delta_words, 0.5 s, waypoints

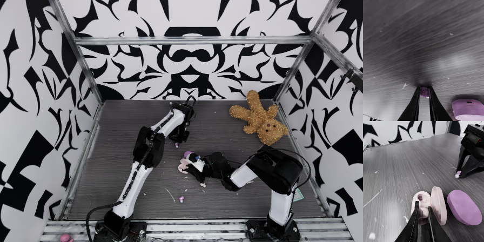R 39 850 379, -82 47 32, 37 2 93, 19. L -17 864 530, -11 99 -7, 94 8 -35, 19. Camera 879, 1 78 62, 100 -1 0

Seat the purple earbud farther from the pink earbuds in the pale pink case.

R open 15 L left 2 up 28 near 5 tipaway 1 tipright 1 close 3
